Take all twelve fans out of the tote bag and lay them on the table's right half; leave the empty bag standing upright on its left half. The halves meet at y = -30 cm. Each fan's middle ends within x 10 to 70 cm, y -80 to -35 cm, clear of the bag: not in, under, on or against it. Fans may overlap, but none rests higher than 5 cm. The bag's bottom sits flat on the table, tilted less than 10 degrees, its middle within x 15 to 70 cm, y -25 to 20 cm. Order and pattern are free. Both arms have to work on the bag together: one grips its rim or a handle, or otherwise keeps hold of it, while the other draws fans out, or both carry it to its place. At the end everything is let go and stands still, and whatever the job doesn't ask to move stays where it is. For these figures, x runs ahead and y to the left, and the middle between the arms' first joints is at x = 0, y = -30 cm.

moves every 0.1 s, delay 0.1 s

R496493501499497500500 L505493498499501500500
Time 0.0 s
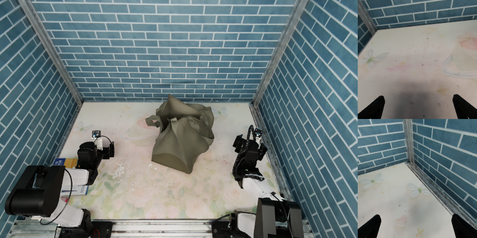C551 R588683372549530582586500449092 L406704382494542591599511502092

R492487503498493500500 L509486495499502501500
R484472505496486499490 L518471491498505502500
R478457509496481498490 L523458489498506502500
R474450510495477497487 L528451486497507503494
R471454509492474497492 L529452484494507504494
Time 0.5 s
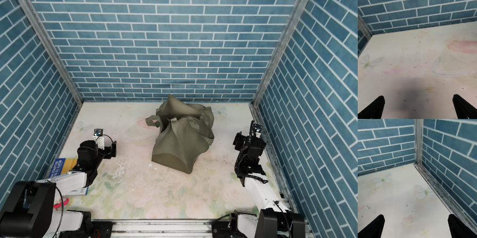C551 R584674374538531587592499460081 L413695380500541591599511495091

R469462507489473497488 L529459480491507505494
R467465505487472497492 L527463478488507506500
R465466504487471497489 L526464476488507506500
R465468504487471497492 L525462476489506507500
R462474504487471498487 L526460475490506507495
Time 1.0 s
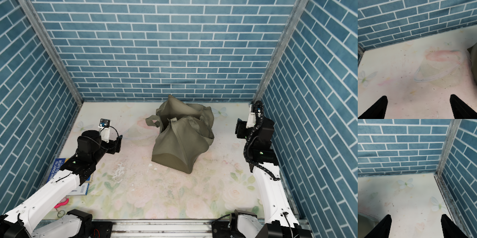C551 R574653379511536592599494490063 L428674374511545589597514480084

R460477504487471498491 L525459475490506507495
R460482503488473498487 L522463476491505506494
R461485502489475498491 L519468477492504505500
R463490500491478498495 L515479480492502505500
R463491500491479498490 L517482481492502505495
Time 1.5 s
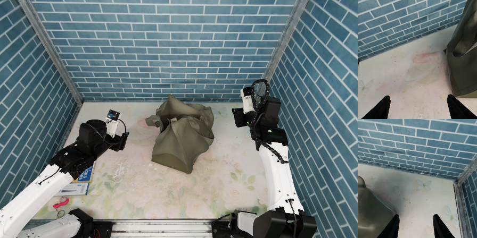C551 R562641384485546587597492521044 L442656366520551583592518466077

R463490501492479498490 L519480481493503505495
R465489502493480499495 L520477483495503504500
R463491502493480499490 L521478482495502504495
R461493502493480499490 L523480481495502504495
R461494502493481499494 L522483482495502504500
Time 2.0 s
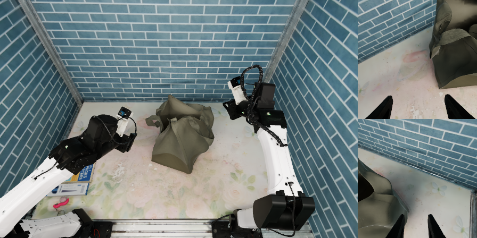C551 R550636387467553578590493543028 L454647359526558577587520456069

R460495503493480499489 L522485481496502504494
R459497503493480498489 L523486481496502504494
R460498502494481499494 L523487481496502503500
R462501500493482499492 L520490484497501503495
R467502499493484499492 L514493487498499503495
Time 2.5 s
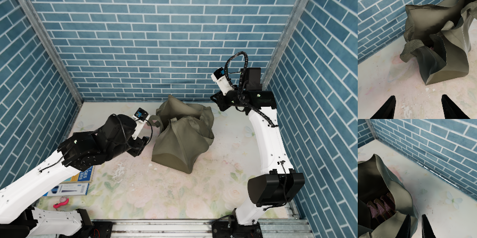C551 R535633392452558565578495563012 L468642351531563571582521446061

R471501499494486499500 L511494490498498503500
R475503497495488500500 L509494492499498502500
R479504495495490500500 L505494495499498501500
R485503495496492500500 L501494497
R487501496497493500495 L500493498
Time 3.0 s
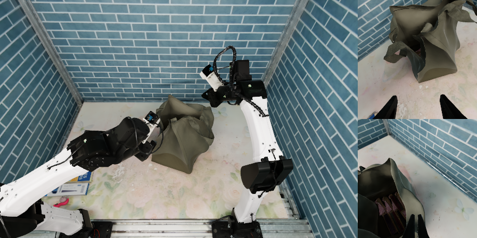C551 R527633395445561556569497572004 L475641346531566568579521443058

R488501496497493500495 L502493498501498500500
R487501497497493500500 L503494497
R486502498497493501500 L504494498501499501500
R485503497496493501500 L504494498
R487503496496494501500 L502494499
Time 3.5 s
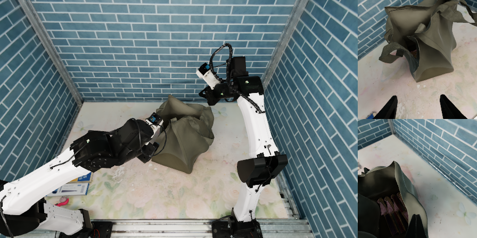C551 R523633396442563552565497576000 L478641344532567567578521441058

R490502496497495501500 L499494500
R494503494498496500500 L496494502
R495502495498496501500 L496493503
R495502495498496501500 L496494503
R495502495498497501500 L496494503
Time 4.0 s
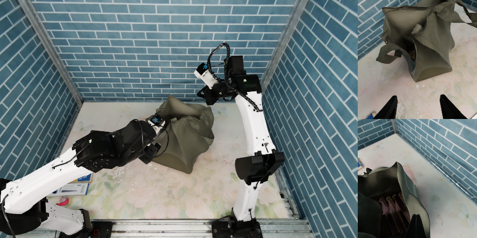C551 R522633396441563550563498577000 L479641343532567567578522441058

R496501497 L497495502
R497501498 L497497501
R498501499
hold
hold
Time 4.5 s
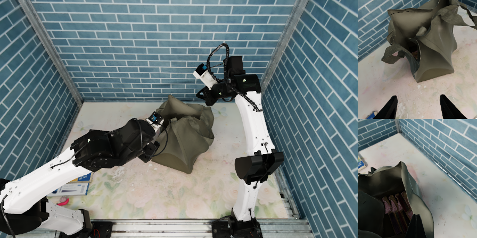C551 R521633395439564548562500579000 L478639344530566568579522443058

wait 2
R490504500499500499506
R480507500498500497500
R468512499497500496500
R464515501497502495500
R467515503497504494500
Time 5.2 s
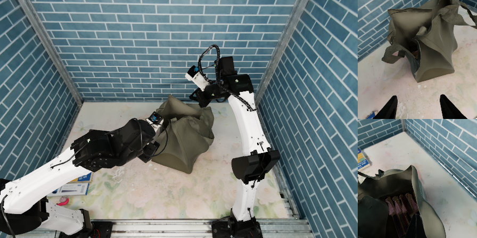C551 R512636393438566543557500582000 L478639344530566568579522443058

R470517508497506494500
R471519512498507494500
R478518512498507495500
R479520515500507496500
R480521519501507497500
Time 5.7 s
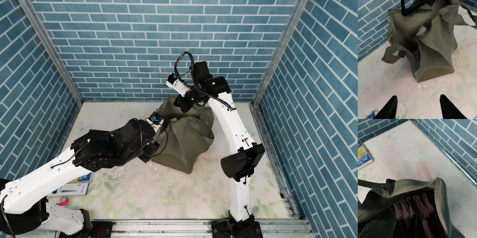C551 R496644392442573537556502583000 L478639344530566568579522443058

R487514518502507498500
R482512520503506501500
R477509523505506503500
R469505525507505505500
R463503527507505507500
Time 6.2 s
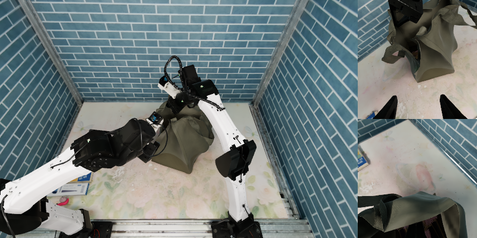C551 R487649395443572539557500582000 L478639344530566568579522443058

R466501526507505507500
R471495526508506508500
R493489517506506504500
R512486509504506501500
R530486501501505497500
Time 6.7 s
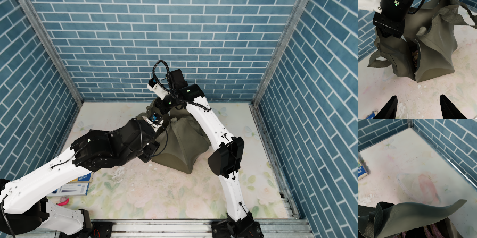C551 R476654400440568541557501582000 L478639344530566568579522443058

R542490494498505493500
R550489489497504491500
R553485483497503491500
R553483479497502490500
R553484476497501490500
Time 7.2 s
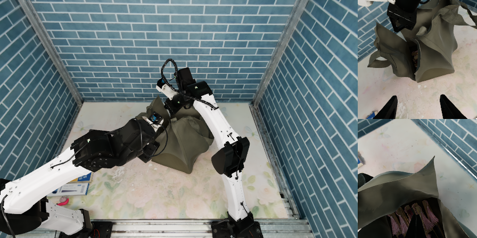C551 R488655398446576537559502580000 L478639344530566568579522443058

R553489476496501490500 L501501501
R554493476497501490500 L502502502500501501500
R553497476496501490500 L502503503
R552500475497500491500 L504504505501502502500
R551500477498500492500 L505505506501502503500
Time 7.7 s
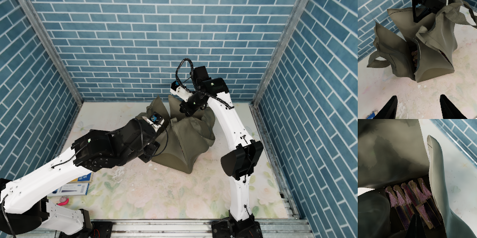C551 R506654391455583532560502580000 L478640344530567568579523443058

R549501477498500493500 L505506507501502504500
R548497478500500495500 L505508509502502505495
R547496478501499496500 L505508511502502505495
R541495479501499497500 L504506512503501504500
R540496480 L504510515503501505500
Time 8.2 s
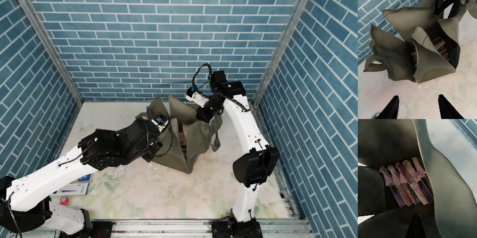C551 R522657385461587528561502579000 L480641345529567568577526441053

R540500480502498500500 L505513517503501506500
R535502481 L504514516503501506500
R535502483504499502500 L504517516503501506495
R534503485506498503500 L503518517503501506495
R528502487506498503500 L502514515502500505500
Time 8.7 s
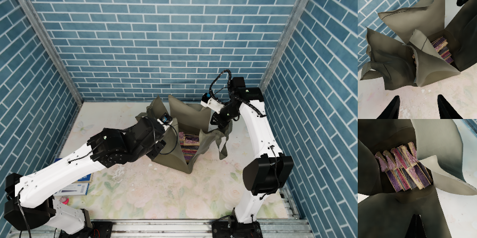C551 R539660378461588527561503579000 L483645350528567569574531440050

R527500491507498503500 L503515516502500504495
R524500492507497503500 L503516516502500503495
R517496498507496503514 L502518517502500503494
R510491504508495504510 L503520517
R498481517510492505525 L504520516501500502495
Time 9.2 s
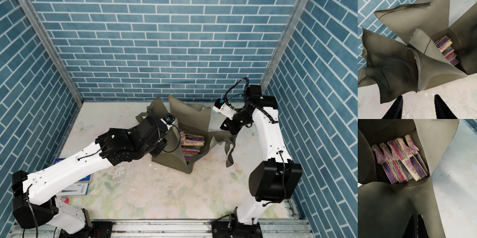C551 R549663375457585530560502580008 L484649355526566570573535441042

R492476527511491506518 L505520515
R487474535511490507530 L504518514
R484478534509489508520 L504517513
R487485520505492506511 L503513510
R481494516503493505506 L502512508
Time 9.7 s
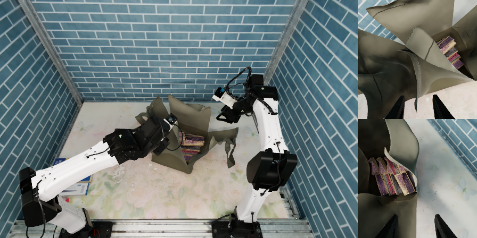C551 R547655388448577538552493585048 L485654359525566571573535441038

R475502516502494505506 L502511507
R471509518501496504496 L500511506
R473514519501498503495 L499511505
R480513516 L499510504
R486513513 L499510503
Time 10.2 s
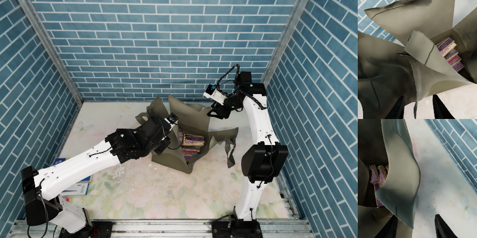C551 R536657394442574535544492590048 L486655360526565571573535441038

R490513512500503501500 L499509503
R492514511499503501500 L498509503
R494512509499503500500 L498508502
R498509507499503500495 L499505501499500501495
R501507505499504500495 L500502501500500500495
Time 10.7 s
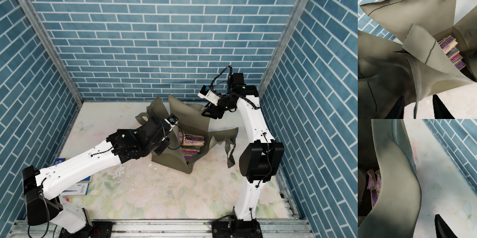C551 R531660397441572535543492590048 L486657361525566571572536441037

R503506504498504499491 L501500500500500500491
R504505503498503499491 L500499500500500500491
R503504502498503499491 L500500500500500500491
R504504502499503499491 L500500500500500500491
R503503502499503499491 L500500500500500500491
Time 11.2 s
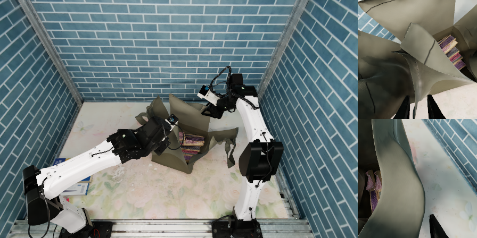C551 R531661398441572536544492589033 L486658361525566571572536441022

R503503501499502499491 L500500500500500500491
R502502500499501499491 L500500500500500500492
R501501500500500500491 L500500500500500500494
R501501500500500500491 L501500499500501500495
R500501500500500500492 L501500498499501500495
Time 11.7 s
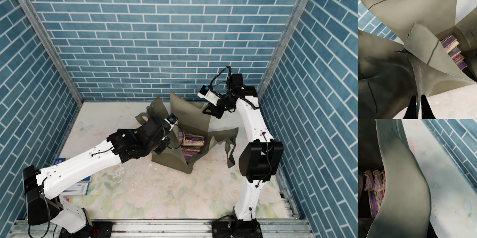C551 R532662399442573537546492588017 L485657362524566571573537442006

R500501498499500500492 L502501497499501499495
R499501495497500501493 L502500497
R497501493496500502494 L502501498
R497501491495500503494 L501501499499499499506
R496501490494500503495
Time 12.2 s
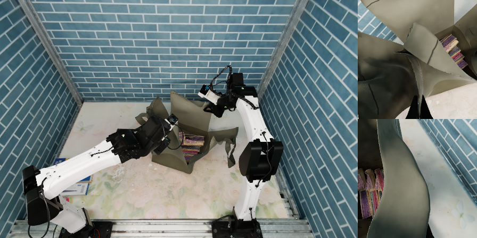C551 R533662401444572541545486588012 L485657362524566571571537441003

R496501490494500503495
R496493490494500503506 L500493500
R496486490494500503500 L500485500
R496486491495500503500 L500486501
R496488495498500503500 L500486504502498498500
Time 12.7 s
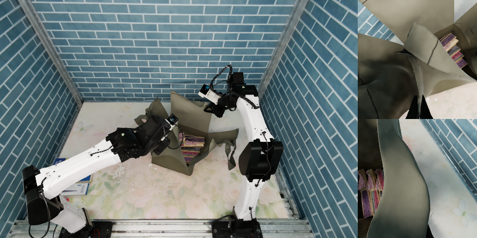C551 R533660400444574538545490588011 L485657360525569568571535439004

R496492499 L500485506505498498500
R496493501 L500485507505498498500
R497493501 L501485507505498498500
R496493501 L500485507506498498500
R497492502 L501485507506498498500
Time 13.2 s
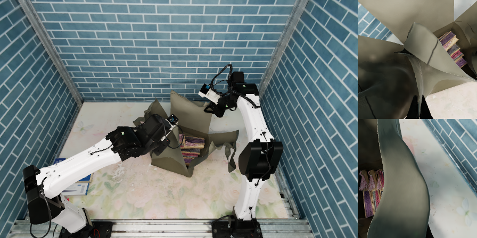C551 R533660398443574536545492589011 L485658359525571566570534437004

R497493503 L501485508506498498500
R497494503 L501485508506498498500
R497496503 L501487508506498498500
R497497502 L501489507506498498500
R498498502 L501490507505498497500
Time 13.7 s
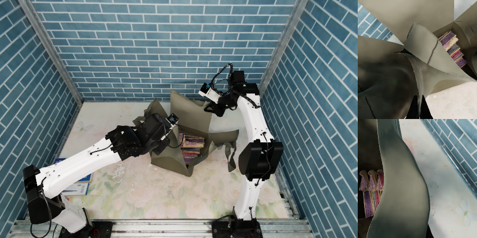C551 R533659399443574537546491589011 L485656359524570567570535438004

R498498501 L502491506504498497500
L503492505504499497500
L503493504503499497500
R499502498 L503494503502499497500
R499503497 L503495502502499497500
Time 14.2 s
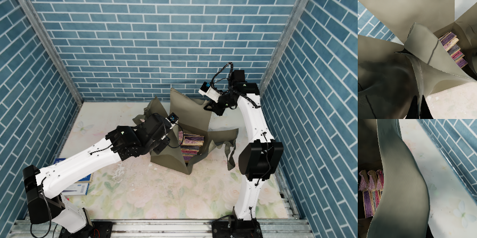C551 R533657400442572539546489588011 L485655360523569569570537439004

R499503497 L503495502501500497500
R499503497 L503496502501500497500
R499503497 L503496501501500497500
R499503497 L503496501501500497500
R499503497 L503496501501500497500
R499503497 L503496501501500497500
R499503497 L503496501501500497500
R499503497 L503496501501500497500
R499503497 L503496501501500497500
R499503497 L503496501501500497500
R500502497 L503496501501500497500
R498496495498501500500 L500491501501501497500
R496490494498502500500 L497485501501502497500
R493489490498505500500 L490483501501505497500
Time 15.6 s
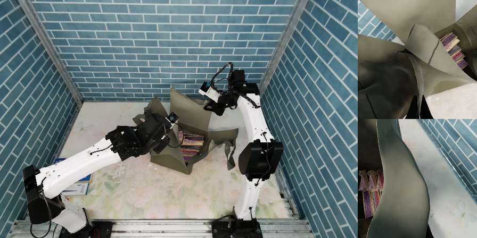C551 R533657400443572538546490588012 L485655361523568570571537440004

R489487487499506500500 L484483501501507498500
R481489480500510500500 L472486501501512499500
R474485472502513500500 L464494500500516500500
R477479475504510500500 L474503500500515502500
R477475477507512500500 L475505503500516502500
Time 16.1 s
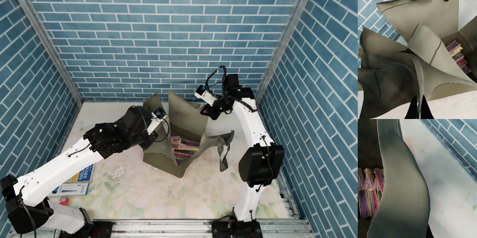C551 R527660394448576539556496583012 L474649361531567567568534435005

R478478480507514501500 L474507505501519502506
R479483481507514501500 L476510504500519502500
R474479480508514501500 L472506503501521503500
R473477480510516501500 L471504502502523502500
R474478482510515501500 L473506501501524503500
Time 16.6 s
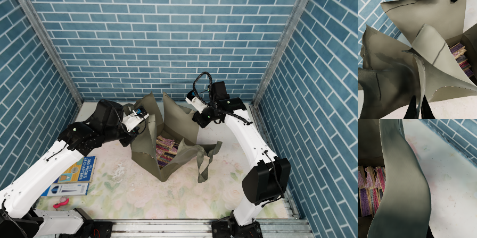C551 R518660384457578546569496572012 L460648364541567562559532426007

R472478481510516501500 L472509498501525503500
R471477483510517502500 L473511497500526503506
R473477486511517502500 L474511495499526503500
R472477486511518503500 L475511494498527503500
R473476488512519503500 L477511493497529503500
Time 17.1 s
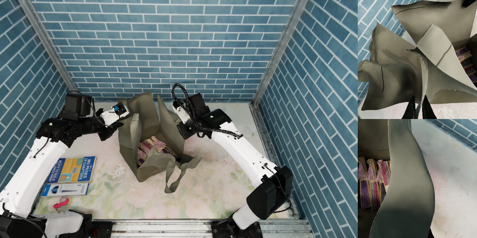C551 R504660371469580551581494559012 L444647368552564556546534418010

R477476492512518503500 L481511491497527502500
R477475494513517502500 L480511488497526502500
R477473499514516503500 L481511487496523501506
R477470506515514503500 L482512487495521500500
R481470511516513504500 L486516485494518500500
